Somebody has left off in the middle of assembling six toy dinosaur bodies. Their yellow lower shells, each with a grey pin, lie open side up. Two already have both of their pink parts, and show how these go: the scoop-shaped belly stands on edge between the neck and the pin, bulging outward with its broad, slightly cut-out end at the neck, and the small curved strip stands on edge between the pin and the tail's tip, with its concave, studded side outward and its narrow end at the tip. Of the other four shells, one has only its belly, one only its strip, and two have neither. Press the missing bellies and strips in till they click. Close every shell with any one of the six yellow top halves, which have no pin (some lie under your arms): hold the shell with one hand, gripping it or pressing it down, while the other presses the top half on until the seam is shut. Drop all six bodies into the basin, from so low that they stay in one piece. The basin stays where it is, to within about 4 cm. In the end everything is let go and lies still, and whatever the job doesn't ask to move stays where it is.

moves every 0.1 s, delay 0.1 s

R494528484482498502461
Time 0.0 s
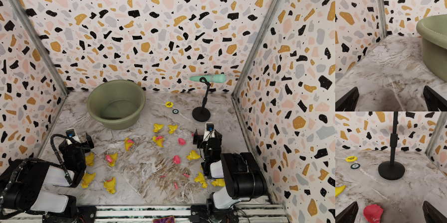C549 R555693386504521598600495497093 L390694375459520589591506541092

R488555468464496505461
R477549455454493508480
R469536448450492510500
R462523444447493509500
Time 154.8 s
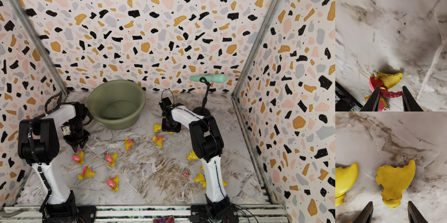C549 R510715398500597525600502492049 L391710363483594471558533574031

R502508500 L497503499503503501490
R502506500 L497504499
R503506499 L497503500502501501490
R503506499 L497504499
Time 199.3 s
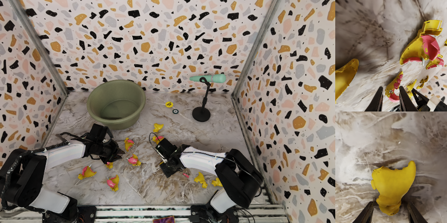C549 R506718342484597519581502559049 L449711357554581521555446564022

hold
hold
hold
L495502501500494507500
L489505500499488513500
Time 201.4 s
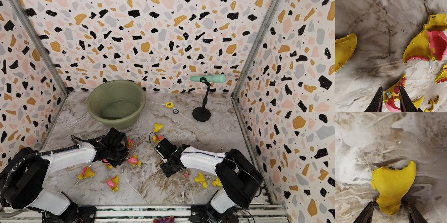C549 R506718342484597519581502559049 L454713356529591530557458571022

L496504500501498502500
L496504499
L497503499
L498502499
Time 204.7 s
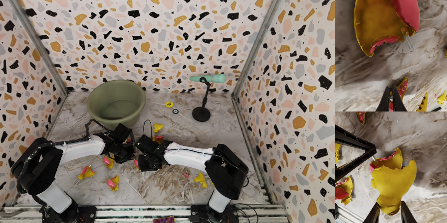C549 R475706339461591514591537519030 L463714355538591516584459536004

R491493501502499504490 L502500498
R491493501501499504490
R492493502501499504490
R493494501501500503490
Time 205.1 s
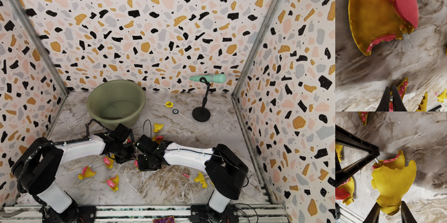C549 R474706340459590514591538519030 L464714355539591515584458534004

R495495501
R497497500
R499498501
hold
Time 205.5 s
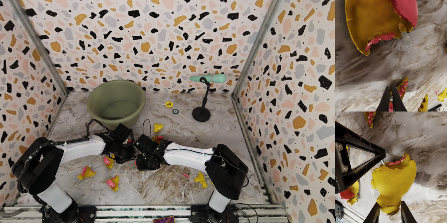C549 R473705340457589515590540519030 L464714355540591514584458534004

hold
hold
R500499499501494501490
R499499499502488502490
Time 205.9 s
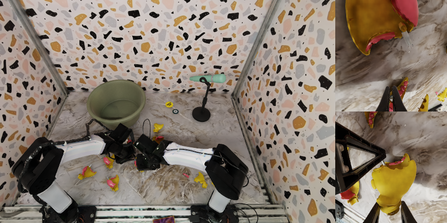C549 R473705340457589515590540519030 L464714355540591514584458534004

R502501502502484502490
R506503505503483502490
R508507508502486501490
R507510507501489500490
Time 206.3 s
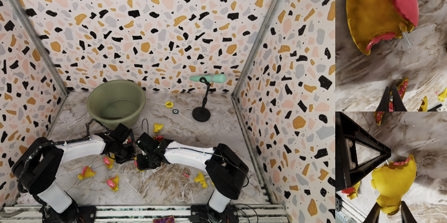C549 R473704340454588511586542530030 L464714355539591514584458534004

R506513501500492499490
R505515498499494498490
R505513497499496498490
R507512497498497497490
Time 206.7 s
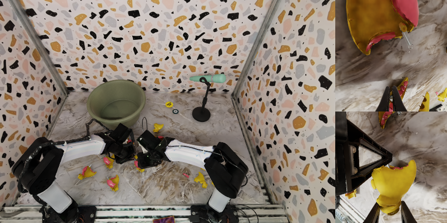C549 R472704342452587509583542536030 L464714355539591514584458534004

R507512497498497497490
R507512497498498498490
R507511497498498498490
R506510497498498498490
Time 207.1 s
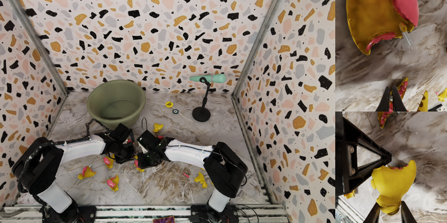C549 R473705342452587508583542537030 L464714355539591514584458534004

R504507498
R503503500
R502501499
R502501500
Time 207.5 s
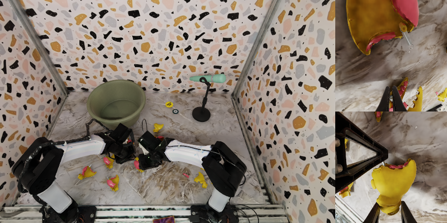C549 R474707341453588506583541538030 L464714355539591514584458534004

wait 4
R499500500
R499501500
R498503500
R497506500499499500490
R496509499
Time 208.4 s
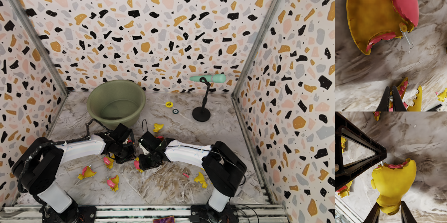C549 R474708341453588506583541537030 L464714355539591514584458534004

R494511499
R494512498499498499490
R493512497
R495512497498498498490
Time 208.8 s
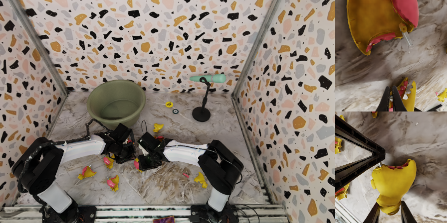C549 R473711341454588504583542537030 L464714355539591514584458534004

R496511498
R497509499
R498509499
R498509499
R498509499
R498509498
R498509499
R498509499
R499508498
